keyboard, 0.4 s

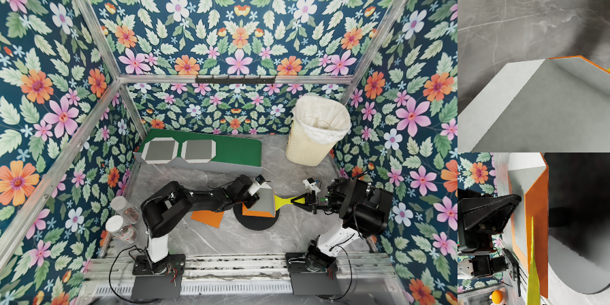R 293 777 364, -91 36 20, 36 93 -4, 7. L 141 809 419, 68 61 41, 52 0 -85, 0. Camera 898, 1 77 64, 100 -1 0

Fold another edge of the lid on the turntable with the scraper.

R> a10 f8 w16 l1 x7 L> f1
